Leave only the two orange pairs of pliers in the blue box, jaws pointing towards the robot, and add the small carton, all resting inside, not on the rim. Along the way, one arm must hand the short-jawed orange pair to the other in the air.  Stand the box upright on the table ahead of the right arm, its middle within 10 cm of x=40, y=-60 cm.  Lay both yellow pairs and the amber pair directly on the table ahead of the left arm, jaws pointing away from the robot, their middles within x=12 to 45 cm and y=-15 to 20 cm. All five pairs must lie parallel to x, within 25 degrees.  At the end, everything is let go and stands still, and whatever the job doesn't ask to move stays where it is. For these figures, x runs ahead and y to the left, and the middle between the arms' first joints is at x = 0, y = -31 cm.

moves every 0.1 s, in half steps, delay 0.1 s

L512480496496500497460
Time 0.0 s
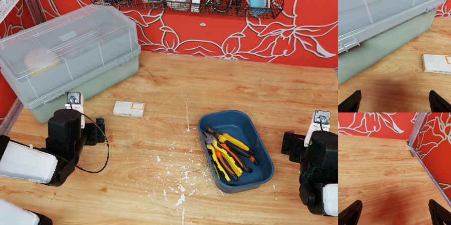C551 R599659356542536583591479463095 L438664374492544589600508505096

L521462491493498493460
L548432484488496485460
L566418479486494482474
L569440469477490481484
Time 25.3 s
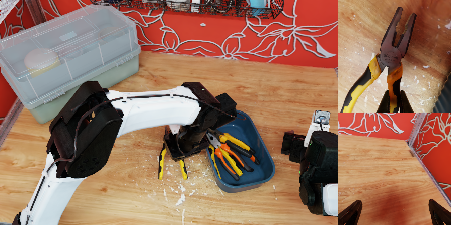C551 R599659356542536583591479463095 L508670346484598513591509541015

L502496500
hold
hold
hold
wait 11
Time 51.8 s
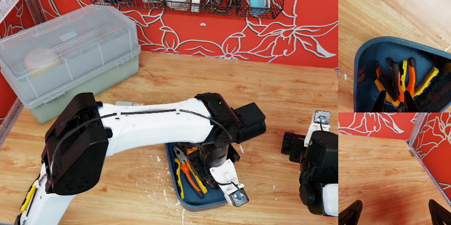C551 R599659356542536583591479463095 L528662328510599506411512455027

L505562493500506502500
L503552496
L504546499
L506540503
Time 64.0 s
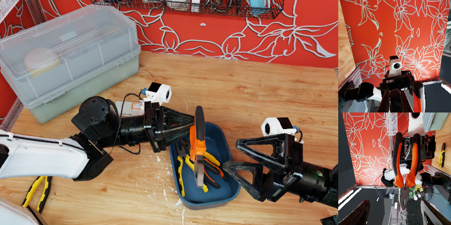C551 R528604309405490530489599500072 L515613333599483503483402496015

L493470493511500491490
L495478495509500493490
L496486497505500495490
L498494498
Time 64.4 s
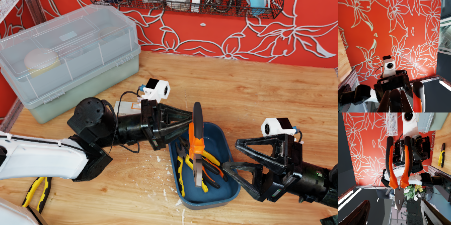C551 R528604309405490530489599500072 L514610333598478503478403491015

hold
hold
hold
L502504502
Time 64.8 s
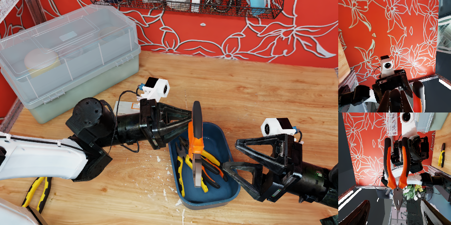C551 R528604309405490530489599500072 L514609332597477503477403490015

L502504502
L502504502
L502504502
hold
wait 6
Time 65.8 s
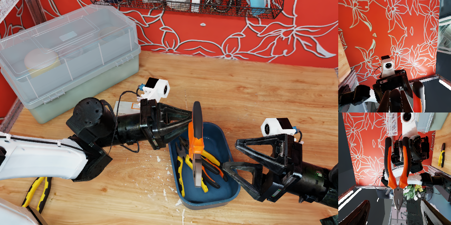C551 R528604309405490530489599500072 L514609332597478503478403491015

hold
R482502502
R465502507
R447504515
R449500527504508499500
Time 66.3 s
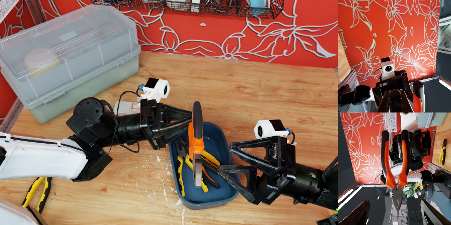C551 R524605308404491527490599497072 L514609332597478503478403491015

R467488528508512501500
R475474527512512502500
R479462525515512504500
R476460519515508506500
